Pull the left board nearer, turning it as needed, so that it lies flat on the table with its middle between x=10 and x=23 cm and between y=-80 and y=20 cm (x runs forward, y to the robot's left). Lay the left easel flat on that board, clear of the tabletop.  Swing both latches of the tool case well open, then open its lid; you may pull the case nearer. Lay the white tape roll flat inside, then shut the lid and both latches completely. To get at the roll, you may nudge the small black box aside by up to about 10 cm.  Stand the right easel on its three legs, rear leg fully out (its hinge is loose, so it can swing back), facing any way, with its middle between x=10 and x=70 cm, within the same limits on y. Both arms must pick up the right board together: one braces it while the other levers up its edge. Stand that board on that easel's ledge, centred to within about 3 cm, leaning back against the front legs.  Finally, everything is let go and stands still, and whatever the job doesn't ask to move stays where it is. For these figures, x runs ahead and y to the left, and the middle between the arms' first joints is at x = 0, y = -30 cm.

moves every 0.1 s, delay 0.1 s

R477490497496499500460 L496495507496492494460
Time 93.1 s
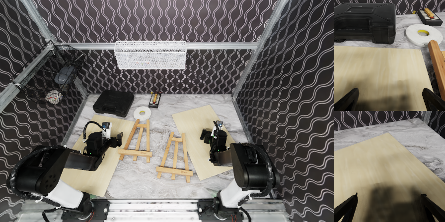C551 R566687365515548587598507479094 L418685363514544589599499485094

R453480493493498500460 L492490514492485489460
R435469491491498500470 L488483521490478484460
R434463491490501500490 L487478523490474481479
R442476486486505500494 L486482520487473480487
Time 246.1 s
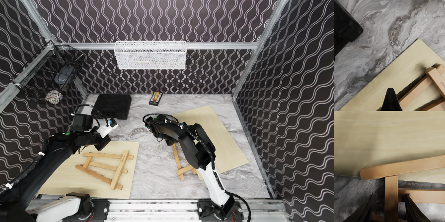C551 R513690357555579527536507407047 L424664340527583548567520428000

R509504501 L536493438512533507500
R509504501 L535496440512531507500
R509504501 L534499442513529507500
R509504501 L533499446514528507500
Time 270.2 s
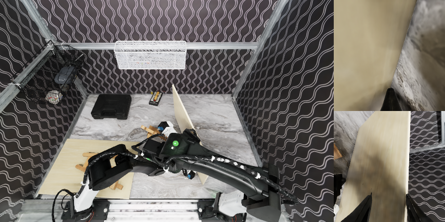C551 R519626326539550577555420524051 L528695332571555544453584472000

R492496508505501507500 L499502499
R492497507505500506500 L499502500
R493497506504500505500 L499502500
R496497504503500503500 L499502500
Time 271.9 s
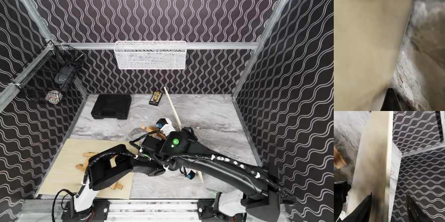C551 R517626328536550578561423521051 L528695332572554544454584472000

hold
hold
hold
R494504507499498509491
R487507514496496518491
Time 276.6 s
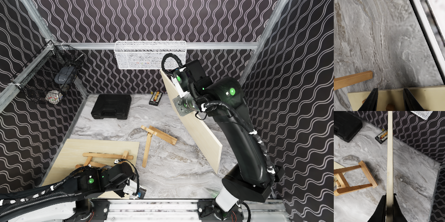C551 R512599347487574566588479541008 L457680294542587525465540415039

R477480505510484504492 L494440506502486475500
R476479506511484505492 L509448512505491478500
R475480507511484505492 L521453516508494480500
R476479506511485505492 L526455518510496480500
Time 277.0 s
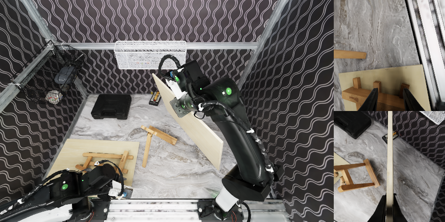C551 R508601347481576562583478552008 L447675290542588523477535409039

R477475506512485506492 L529452520512496478500
R476475506512485506492 L530450522513496477500
R475477507512484506492 L528455521512497479500
R474479507511484506492 L524464518511498482500
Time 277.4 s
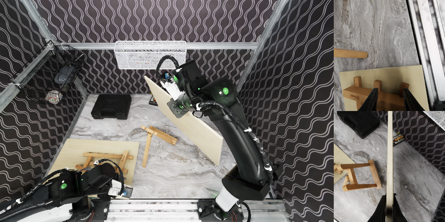C551 R504602347474576560577478561008 L448671290545586524481536409039

R474480507511484505492 L519475515508498487500
R474478508511484506492 L515484511506499491500
R474478508511484506492 L512488509505499493500
R474477508512484506492 L509490506504500494500
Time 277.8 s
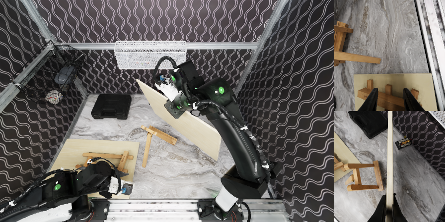C551 R500603347467576556569478569008 L452665293553579530486543411039

R475475507512484507492 L506494504502500496500
R476473507513484507492 L503498502
R475473507512484507492
R475473507512484507492 L501501498
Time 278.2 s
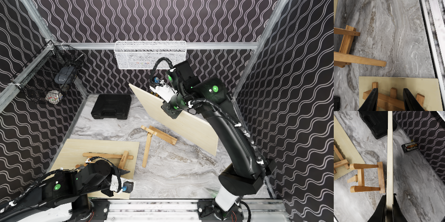C551 R495606347462577551560478577008 L453663295556576533489546412039

R476472508513486508492 L500502498
R479472507512488508492 L500502498
R483470507512491508492 L500502498
R486470507512493508492 L500502498
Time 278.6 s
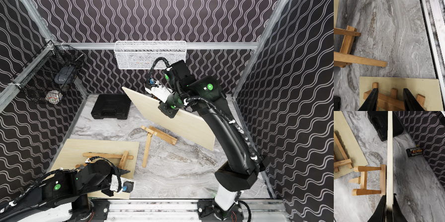C551 R491606348457577548553478582008 L454663295556576533489546412039

R489470505512494508492 L500501498
R491470504512495508492 L499501498
R491470504512495508492 L499501498
R491470504511495508492 L499501499
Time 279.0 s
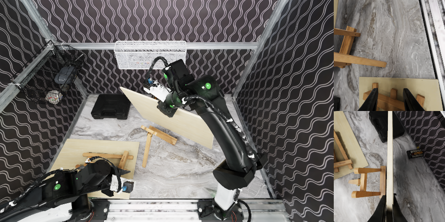C551 R490606349456577547551478583008 L454663295556576532489546412039

R492471504511496508492 L499502499
R494474503509497507492 L499502499
R496480503507499506492 L499502499
R499485501505500504492 L499501500
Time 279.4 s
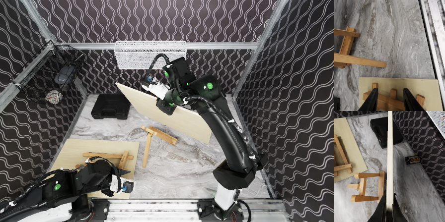C551 R488602350452572550549475584008 L454663295557576532488546412039

R501490500503500503492 L499502500
R502493499
R502496499
R500499499
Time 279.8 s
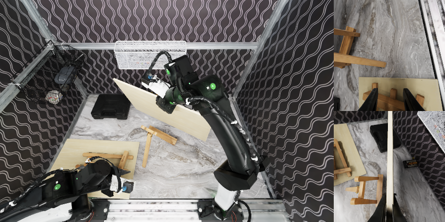C551 R488599350449569552549473583008 L454663294556576532488546412039

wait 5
R500503500
R500503500
R501503500
R501503500
R494502497501503499492
R488502493503505500492
R482503487504505499492
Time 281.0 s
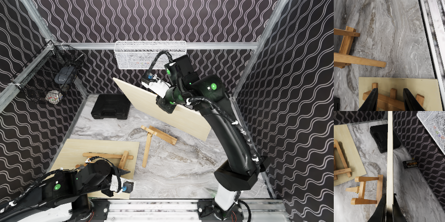C551 R487599349449568553549473583008 L454663294556576532488546412039

R480503483504505500492
R480501483505505500492
R482501485505505500492
R479499487506504501492
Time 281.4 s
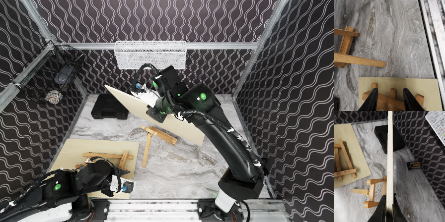C551 R479601341450568553548471583008 L454663294556576532488545412039

R476496488507503503492
R478501491507503503492
R482506493506502502492
R492513500505503501492
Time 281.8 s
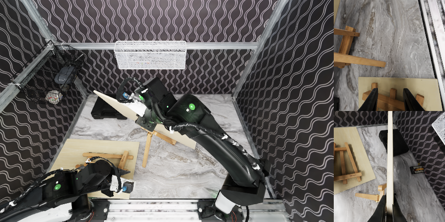C551 R471603335448566554545468583008 L454664294556576532488545412039

R499516506505504501492
R502519507504504500492
R503520507504504500492
R502518506503503500492
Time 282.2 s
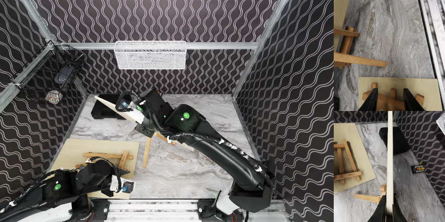C551 R470610334450566556546465582008 L454664294556576532488545412039

R503519506503503499492
R502514506503502500492
R502512505503502500492
R501510505503502500492
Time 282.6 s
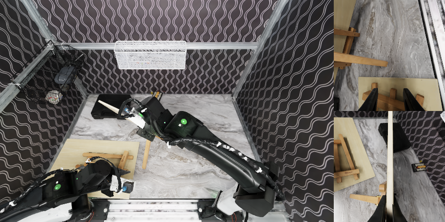C551 R471617335451566557546464581008 L454664294556576532488545412039

R501509505503502500492
R503512504
R505515503501502498492
R504513503501502497492
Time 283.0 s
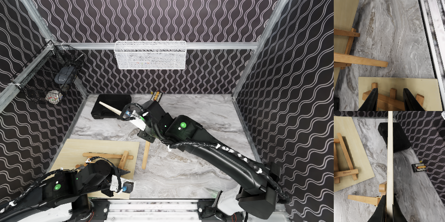C551 R471619335450564558546463581008 L454664294556576532488545412039

R502514504500502496492
R501514504500502496492
R501514505500502496492
R501514505499502496492
R501514505499502496492
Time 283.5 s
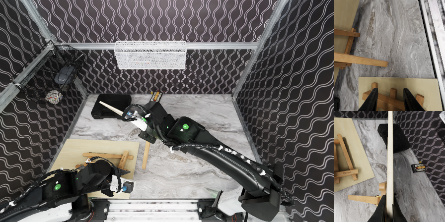C551 R472619334450564559546463580008 L453664294556576532488546412039

R501514504499501496528
R501513504499501496528
R502513502498501496521
R503514500497501495500
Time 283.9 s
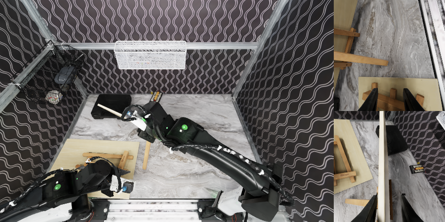C551 R471619335450562561548461579035 L453664294556576532488546412039

R503513499497500495500
R503512499497500495500
R504511498497500496500
R504510498497500496500
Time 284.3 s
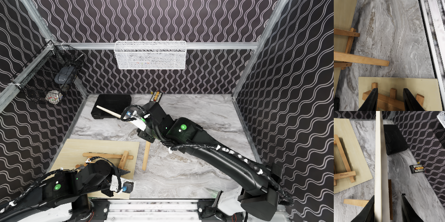C551 R471620336450562561547461579035 L453664294556576532488546412039

R512509491496501494500
R521507484494502492500
R528501477494502491520
R534492471494503491520
R538476466496503494511
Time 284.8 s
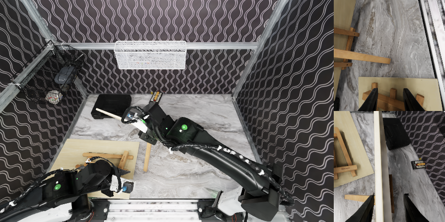C551 R475622333455568558545461580049 L453664294556576532488546412039

R538459464499503498500
R526438463503500507500
R518426465506498514500
R511443475505498513500
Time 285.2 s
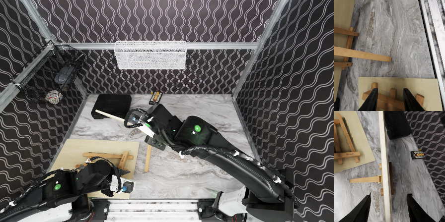C551 R483614324460572557543460581054 L453664294556576532488546412039

R508465484503499509500
R506483491501500506500
R503487493500500505500
R501485493501500506500
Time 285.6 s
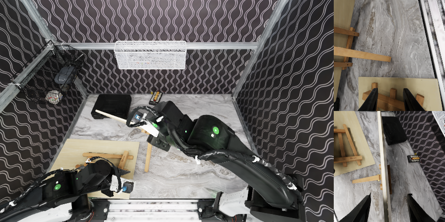C551 R485606321457568559544459580054 L453664294556576532488546412039

R500485494501500507500
R499484495501500507500
R500486496501500506500
R500488497502500505500
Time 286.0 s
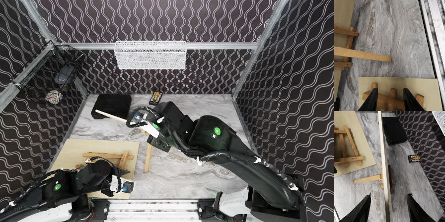C551 R485604320456568559545460580054 L453664294556576532488546412039

R500493498501500503500
R499498500
R497501502
R497501502
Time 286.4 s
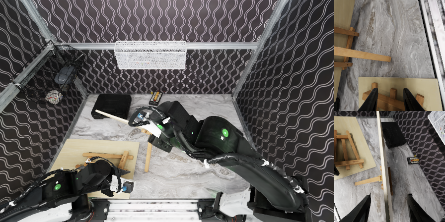C551 R486602319453565559547461580054 L453664294556576532488546412039

R498502502
R498502502
R498502501
R499503501
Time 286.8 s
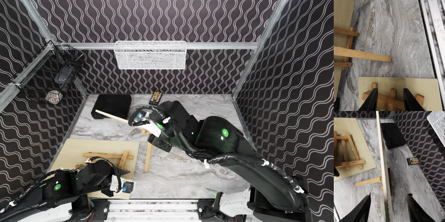C551 R486601319453565560547461579054 L453664294556576532488546412039

R499503501
R499503501
R499503501
R499502501
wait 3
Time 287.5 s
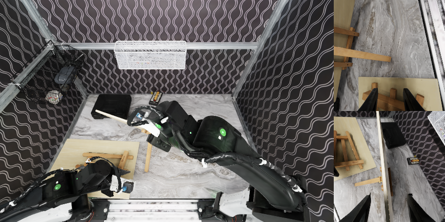C551 R485602319453565559547461579054 L453664294556576532488546412039

hold
hold
hold
hold
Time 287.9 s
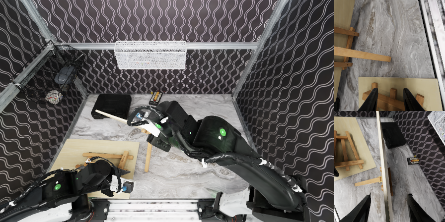C551 R485602319453565559547461579054 L453664294556576532488546412039

hold
hold
hold
hold
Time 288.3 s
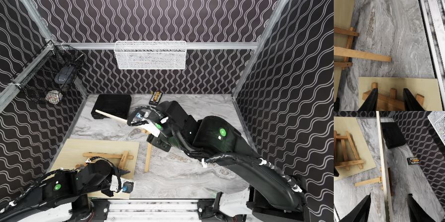C551 R485602319453565559547461579054 L453664294556576532488546412039

hold
hold
hold
hold
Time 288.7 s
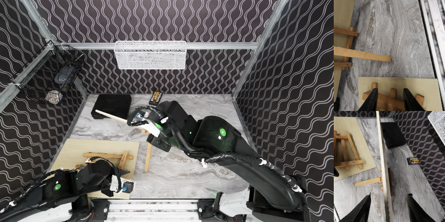C551 R485602319453565559547461579054 L453664294556576532488546412039

done
